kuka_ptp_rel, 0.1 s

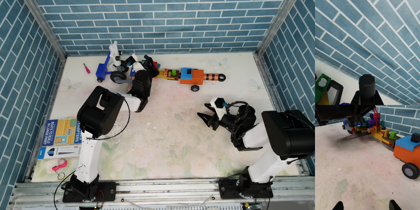R joints 2 99 14 67 -46 -14, 318 -172 80, 63 74 -22, 76 -65 0, 55. L joints -29 129 72 59 -22 -44, 553 67 153, 99 -12 1, -10 -71 70, 16. Camera -100 31 833, 51 0 -86, -2 -100 -1

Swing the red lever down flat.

R: GRIP(54.9)
L: PTP_REL {A1 -0.13, A2 0.03, A3 0.17, A4 -0.14, A5 -0.27, A6 0.63}
L: GRIP(0.2)
